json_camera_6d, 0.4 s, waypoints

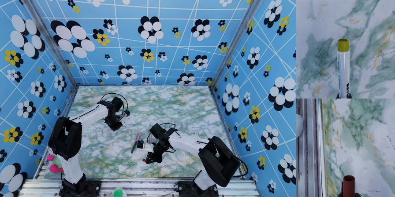R 1 346 796, -54 74 39, 8 -42 91, 12. L -206 190 923, 2 60 80, 66 59 -46, 9. Camera 895, 0 -62 -78
{"right": {"position": [0.001, 0.346, 0.796], "rotation": [-0.837, -0.521, -0.168, 0.078, -0.417, 0.906], "gripper": 0.012}, "left": {"position": [-0.206, 0.190, 0.923], "rotation": [0.749, -0.536, 0.389, 0.662, 0.592, -0.459], "gripper": 0.009}}

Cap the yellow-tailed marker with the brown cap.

{"right": {"position": [-0.049, 0.333, 0.789], "rotation": [-0.544, -0.737, 0.401, 0.340, 0.243, 0.908], "gripper": 0.000}, "left": {"position": [-0.171, 0.220, 0.874], "rotation": [-0.017, -0.856, 0.516, 0.993, -0.075, -0.090], "gripper": 0.000}}
